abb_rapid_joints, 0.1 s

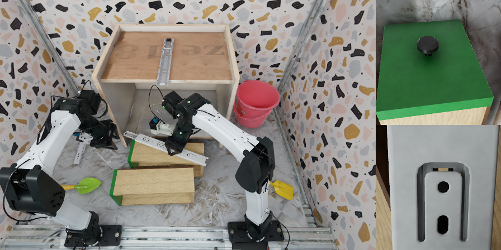R joints 43 109 110 -81 -18 -23, 254 0 204, -7 34 -94, 91 -35 -20, 40. L joints -6 90 87 -79 17 -92, 290 227 202, 11 -31 -94, 99 -6 14, 41. Camera -160 -49 878, 62 -1 -79, -2 -100 0
T_ROB_R: MoveAbsJ [42.8,109.3,110.0,-80.5,-17.6,-22.9], vmax, fine, tool0;
T_ROB_R: g_MoveTo 39.6;
T_ROB_L: MoveAbsJ [-6.3,89.7,86.9,-78.9,16.7,-92.2], vmax, fine, tool0;
T_ROB_L: g_MoveTo 41.3;

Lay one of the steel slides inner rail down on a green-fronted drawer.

T_ROB_R: MoveAbsJ [44.2,107.1,107.1,-80.7,-9.8,-37.7], vmax, fine, tool0;
T_ROB_R: g_MoveTo 0.0;
T_ROB_L: MoveAbsJ [-6.1,91.3,85.6,-84.0,17.5,-92.3], vmax, fine, tool0;
T_ROB_L: g_MoveTo 40.0;
